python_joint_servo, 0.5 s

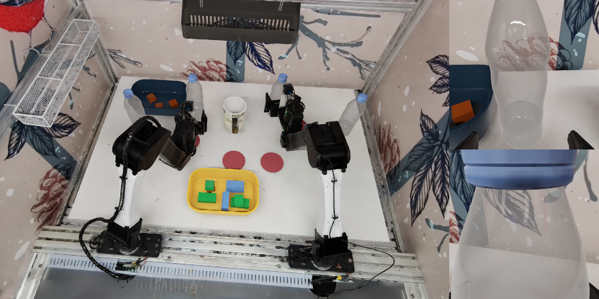R joints 12 136 74 59 0 0, 609 -176 109, 98 21 -5, 21 -98 0, 90. L joints -24 123 49 67 -23 -1, 500 158 97, 99 0 -13, 0 -100 -2, 71. Camera -192 -7 946, 53 3 -85, 7 -100 1
right.servo_j([0.216, 2.368, 1.296, 1.032, -0.007, 0.002])
right.gripper.move(0.090)
left.servo_j([-0.415, 2.148, 0.856, 1.178, -0.409, -0.023])
left.gripper.move(0.071)

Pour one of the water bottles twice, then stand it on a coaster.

right.gripper.move(0.091)
left.servo_j([-0.405, 2.151, 0.857, 1.260, -0.396, -0.006])
left.gripper.move(0.073)
